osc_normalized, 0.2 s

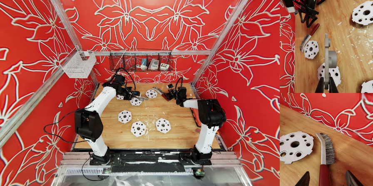R 535 -198 96, 79 44 -43, 54 -83 13, 58. L 393 102 214, 23 -68 -69, -86 19 -47, 6. Camera -60 64 791, 64 1 -76, 0 -100 -1

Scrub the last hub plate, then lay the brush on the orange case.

[0.055, -0.030, -0.034, 0.027, 0.038, -0.024, -0.22, 0.005, -0.105, -0.090, 0.064, -0.198, -0.053, 1.00]
